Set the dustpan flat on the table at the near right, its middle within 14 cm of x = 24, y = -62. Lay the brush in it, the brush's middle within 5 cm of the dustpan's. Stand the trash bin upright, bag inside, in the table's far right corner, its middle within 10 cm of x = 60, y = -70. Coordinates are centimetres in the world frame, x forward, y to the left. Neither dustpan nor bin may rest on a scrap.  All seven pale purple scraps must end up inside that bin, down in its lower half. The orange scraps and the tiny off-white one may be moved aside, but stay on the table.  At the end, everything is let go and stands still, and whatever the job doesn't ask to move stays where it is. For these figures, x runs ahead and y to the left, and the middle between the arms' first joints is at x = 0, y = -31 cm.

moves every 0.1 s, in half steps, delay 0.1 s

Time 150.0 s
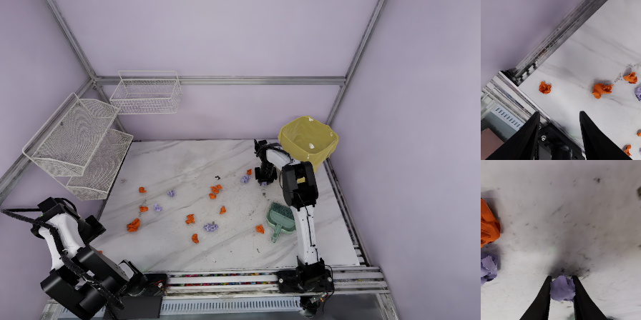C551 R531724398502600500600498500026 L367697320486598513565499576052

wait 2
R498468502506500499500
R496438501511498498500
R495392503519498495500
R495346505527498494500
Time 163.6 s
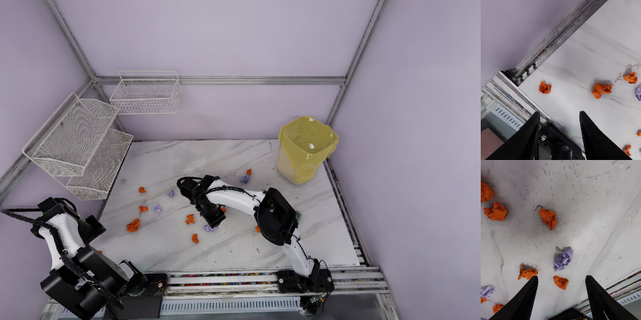C551 R472708344502600502565501424065 L367697320486598513565499576052

R490524484492502499500
R490522484492502499500
R492518487494502499500
R494514489
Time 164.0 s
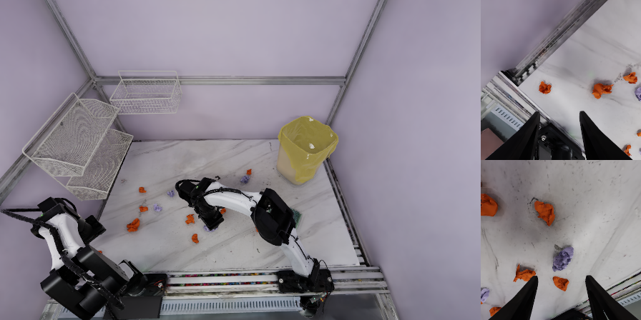C551 R470711342502600501564499424065 L367697320486598513565499576052

R497510491
R499510494
R501510494
R501510494
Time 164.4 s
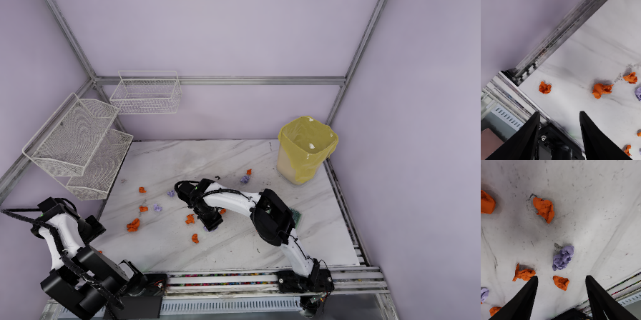C551 R470711342501600501564500423065 L367697320486598513565499576052

R501508496
R501506496
hold
hold
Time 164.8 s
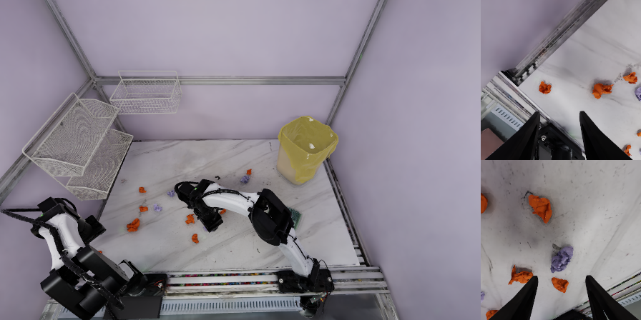C551 R470712341502600499564498423065 L367697320486598513565499576052

hold
R500516500
R500530500
R500536500
R502542498
R502540498
